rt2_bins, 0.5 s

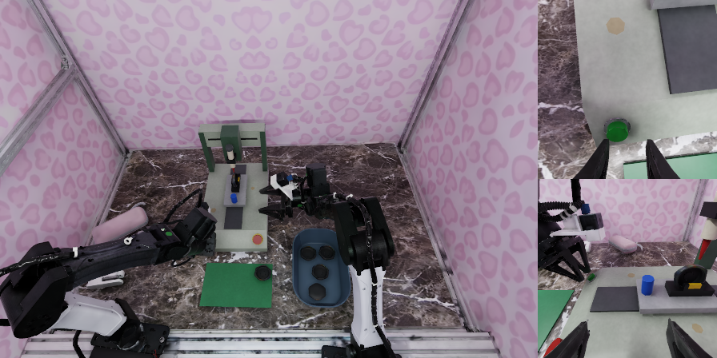R 396 -10 126, -10 99 -13, 100 10 -2, 68. L 269 149 70, 51 -6 -86, -2 -100 5, 35. Camera -123 -116 898, 62 10 -78, 12 -99 -3

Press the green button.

0 128 128 128 128 128 128 71 128 128 128 128 128 128 158
